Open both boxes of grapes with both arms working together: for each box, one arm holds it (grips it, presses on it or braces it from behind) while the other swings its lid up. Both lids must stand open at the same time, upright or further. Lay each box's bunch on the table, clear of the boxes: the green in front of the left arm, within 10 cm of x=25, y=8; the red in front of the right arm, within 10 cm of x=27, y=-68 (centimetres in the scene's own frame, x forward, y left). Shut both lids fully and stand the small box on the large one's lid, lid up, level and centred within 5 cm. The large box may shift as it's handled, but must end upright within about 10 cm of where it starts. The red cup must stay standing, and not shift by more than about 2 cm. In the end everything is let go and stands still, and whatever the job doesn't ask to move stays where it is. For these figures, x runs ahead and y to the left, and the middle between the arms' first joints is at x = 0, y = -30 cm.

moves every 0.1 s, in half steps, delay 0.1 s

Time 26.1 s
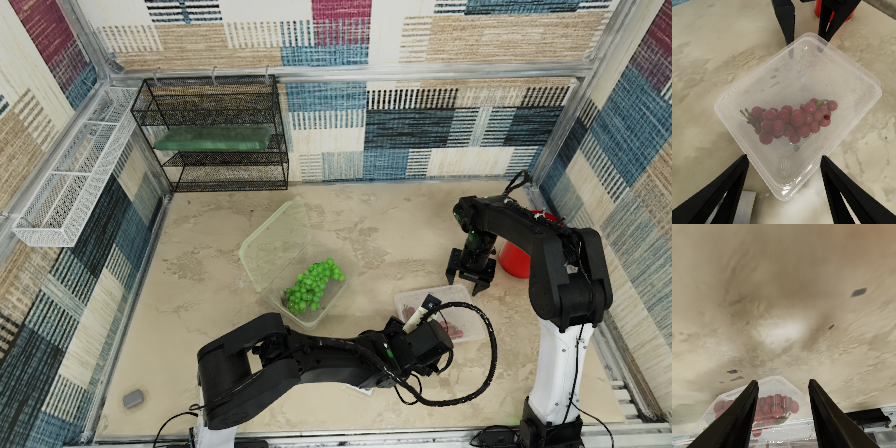C551 R575709370496598483592497461052 L543701337539572558583501444075

R476480488508504503500 L525504527501500496500
R471476482504504505500 L524498529502500494500
R465476473500504507500 L526490533505498489500
R456476462496504509500 L532480538506498485500
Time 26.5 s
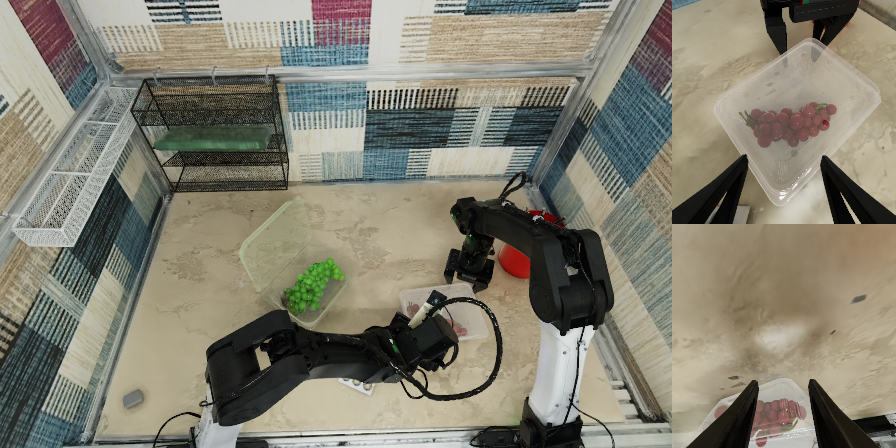C551 R575710372499599488592496461052 L546701340540571558583500444075

R454476458492502511500 L529476535506498485500
R452476456491502513500 L528472532506498485500
R450476452487502515500 L530464534508498481500
R452478451484502516500 L534454534511498478500
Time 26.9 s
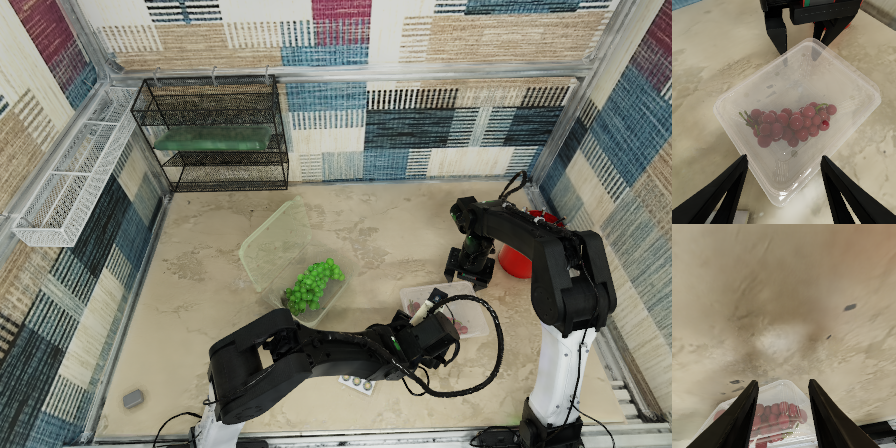C551 R575709373501600492592496460052 L546701340539571558583500444075

R452478451484502516500 L538444537513498475500
R452478451484502516500 L541434539514496470500
R452478451484502516500 L543422543513496468500
R452478451484502516500 L545410544515496464500
R450478450484502516500 L546400545515496462500
R450478450484502516500 L548390546516496457500
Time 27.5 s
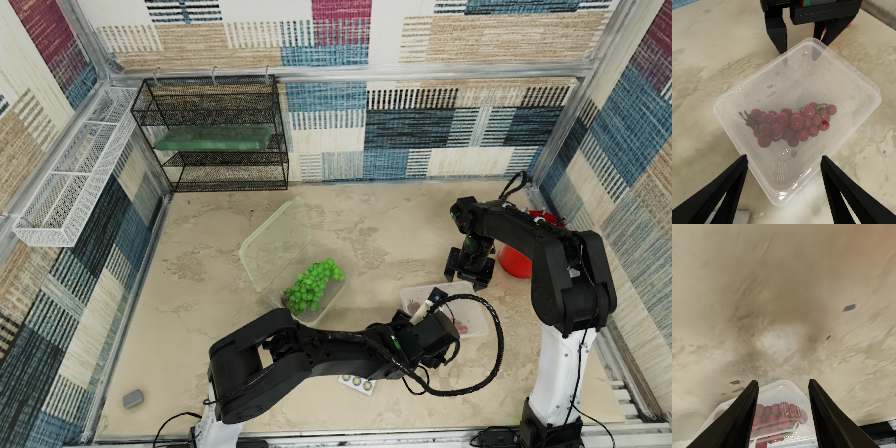C551 R576709373501600492592496460052 L546701341539572558583500444076

R450478450484502516500 L547384548514496456500
R450478450484500516500 L545378547514496453500
R449478447483500517500 L545374547514496453500
R449478447483500517500 L545370547514496453500
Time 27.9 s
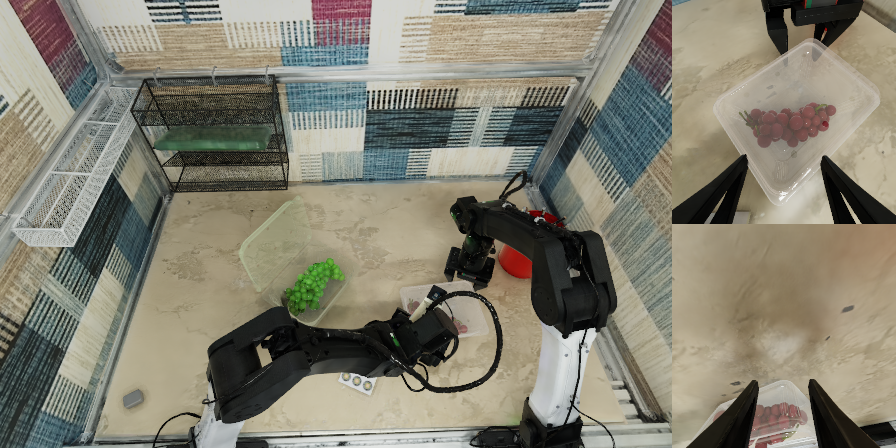C551 R576709373501600493591496459052 L546700341540572556583498444076

R449478447483500517500 L545368547515494452500
R449478447483498517500 L545368547515494452500
R449478447483498517500 L545372547516494453500
R451478445483498517500 L545378544518494457500
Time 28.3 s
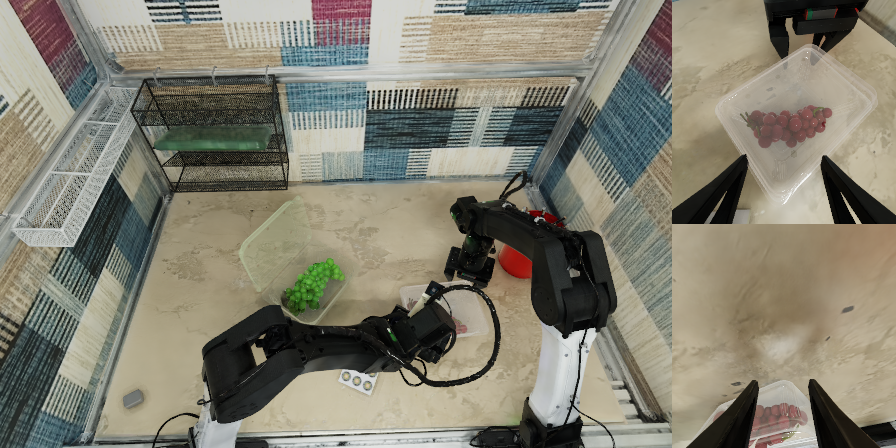C551 R576709373501600493591496459052 L546698342543572554583494444076

R451478445483498517500 L545382544520494458500
R449478444483498517500 L545384544519494460500
R449478444481498516500 L543386543519494460500
R451478445481498516500 L544386541519494460500
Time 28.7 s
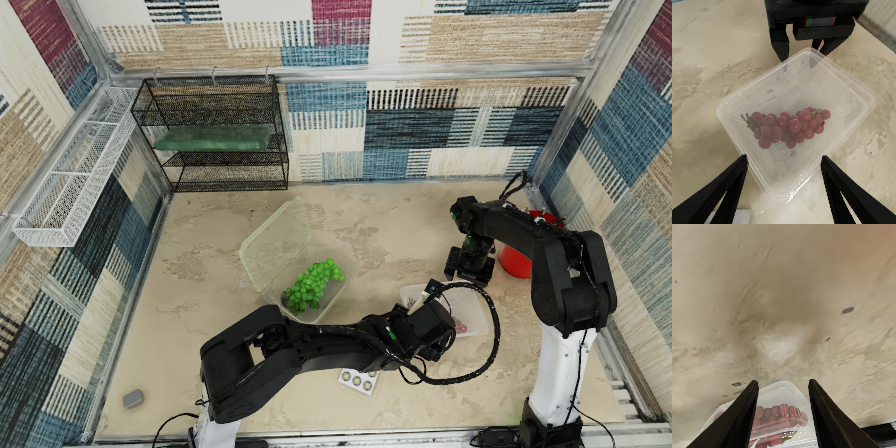C551 R576709374501600493591496459052 L546697342543572554583493444076

R461478455484498516500 L525410520513496468500
R470478466485498514500 L504432498508498479500
R482476477485498514500 L486452482503500490509
R495478497489498512500 L464484465496504502509
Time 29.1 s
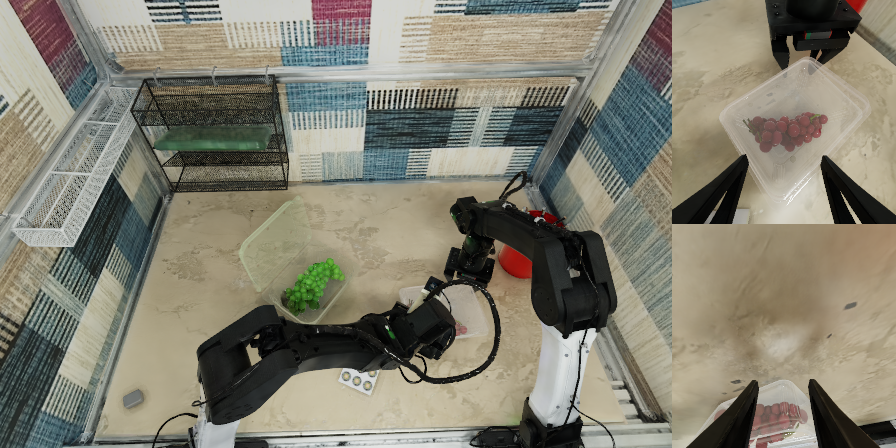C551 R574709370498599488591497459052 L547692342546569556583490445079

R502480514498500506500 L451504458493502510506
R500486517 L449510451493502510500
R499488509 L456498454503510517500
R497488508 L462486461511516523500
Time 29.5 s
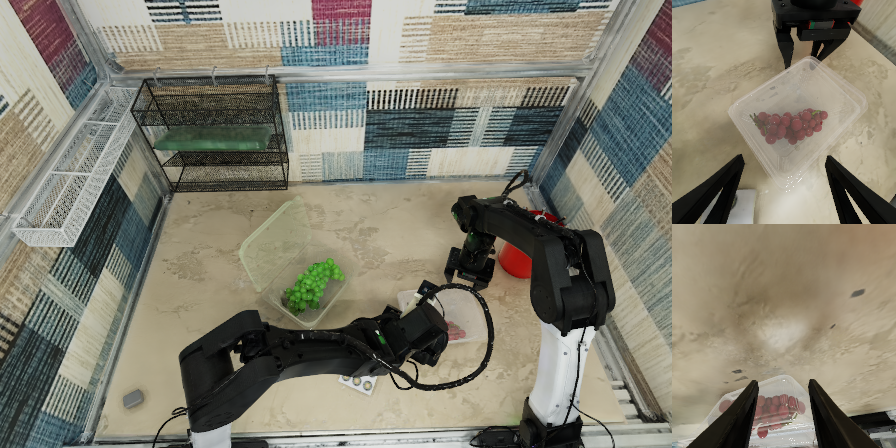C551 R574708371497599486592498460052 L542693338544572554582492444085

R496488509 L468480472527530541500
R496488512 L469486478537542558500
R496490512 L468488482547550572500
R497494508 L473480486552556576500
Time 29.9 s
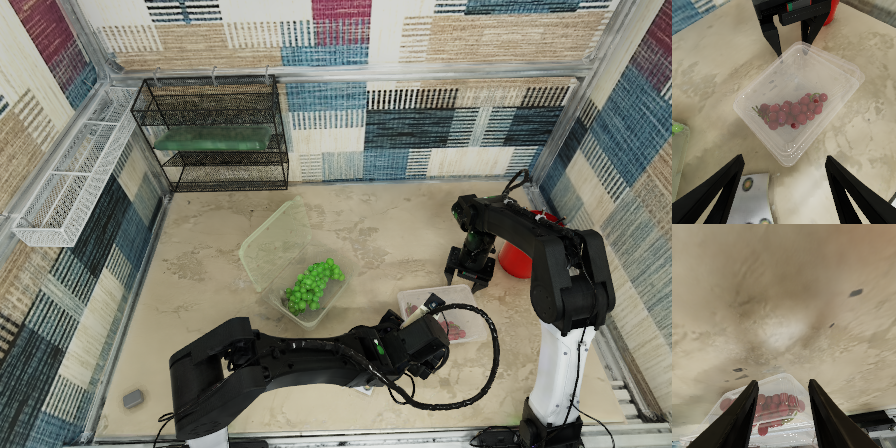C551 R574707372496599487592498460052 L538692333538573556570517431085

L477476491553558577500
L476478493555558581500
L475480494555558581500
L476482493557558582500
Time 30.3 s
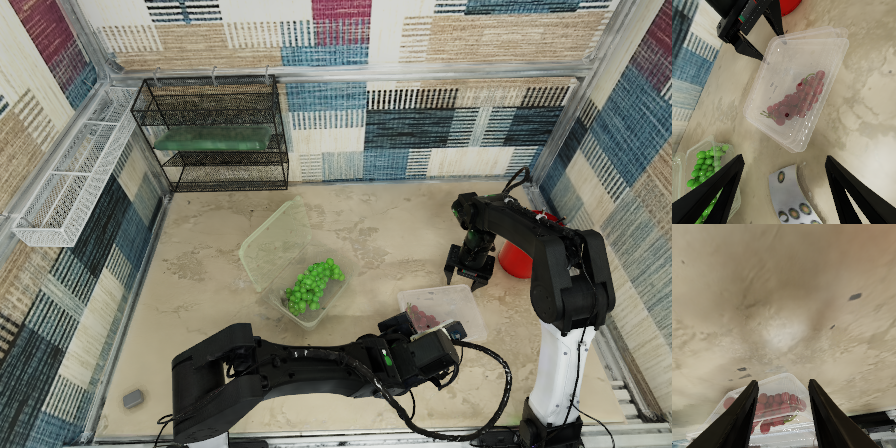C551 R574707372496599487592499460052 L537689331531570565536554424085

L477484494552554579500
L476486493550550575500
L476492495539540562500
L475496497531530549500
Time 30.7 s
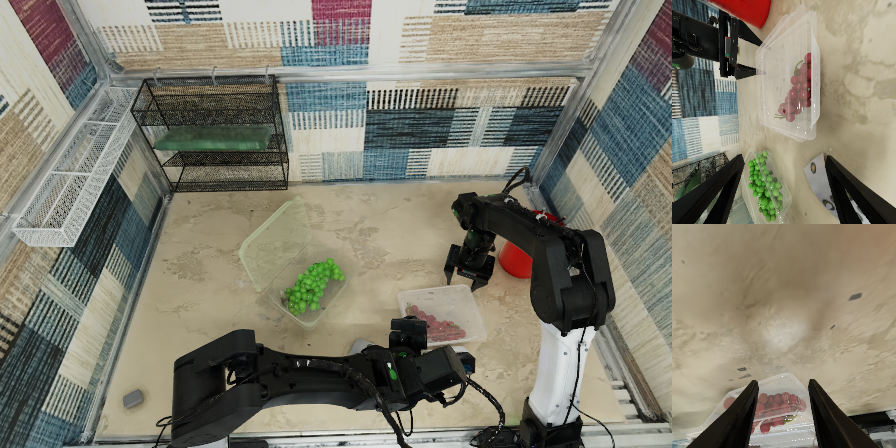C551 R574707372496599487592499460052 L536687330527564572500575434085

L481498499520518531500
L486498500512510518500
L490496497507506510500
L490498497505504506500
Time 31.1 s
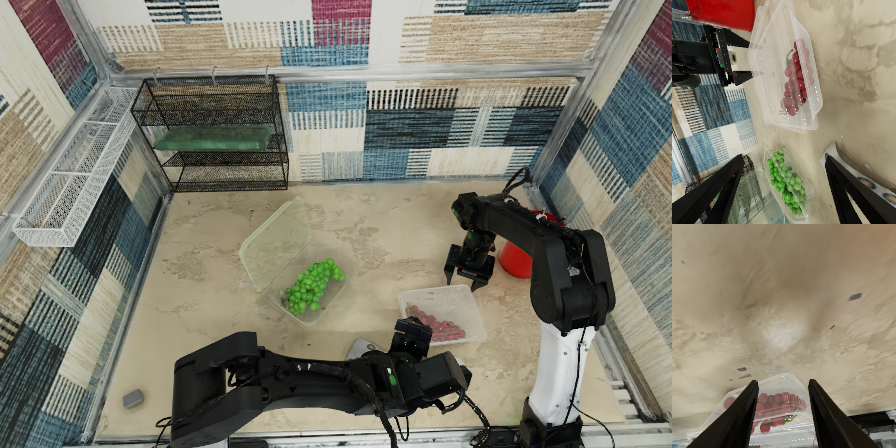C551 R574707372496599487592499460052 L535686331525561575482579442085

L491498496
L491498496
L493498495
L495494497
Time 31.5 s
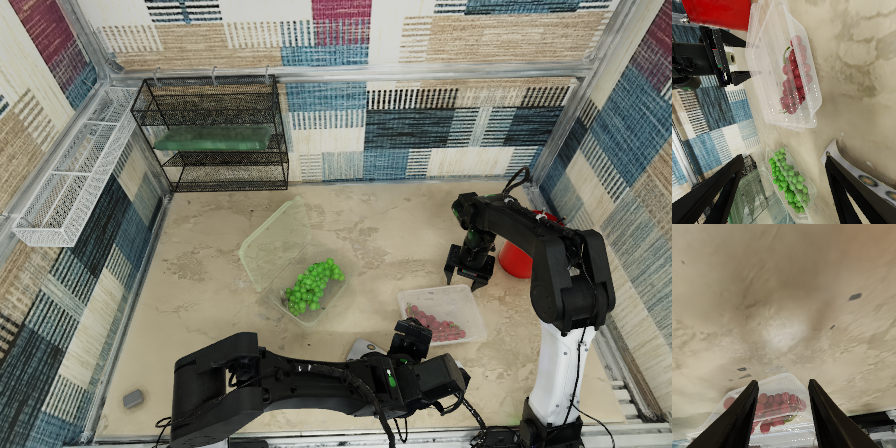C551 R574707372496599487592499460052 L534687330524561576478579443085

L498492499
L498492499
L499494502
hold
